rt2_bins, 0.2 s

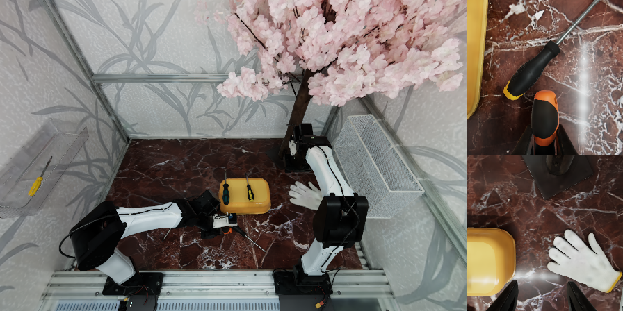R 389 -306 184, 31 0 -95, 3 -100 1, 50. L 181 -4 46, 1 -48 -88, -100 -5 1, 23. Camera -125 -60 888, 64 0 -77, 0 -100 0

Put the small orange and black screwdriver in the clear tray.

0 128 128 128 128 128 128 120 139 156 155 124 120 153 255
